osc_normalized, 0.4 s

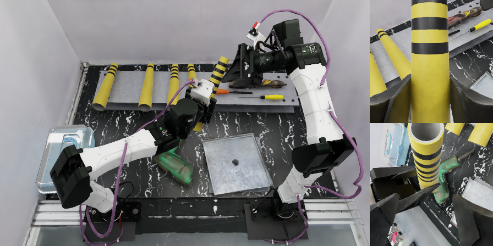R 336 -111 355, 30 78 -54, 37 -62 -69, 72. L 312 -33 271, 86 -49 -17, -50 -86 -4, 46. Camera -174 33 940, 51 1 -86, 0 -100 -1

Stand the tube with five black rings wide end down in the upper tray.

[0.122, 0.149, -0.055, 0.000, 0.004, -0.001, -0.61, 0.000, 0.000, 0.000, 0.000, 0.000, 0.000, 1.00]
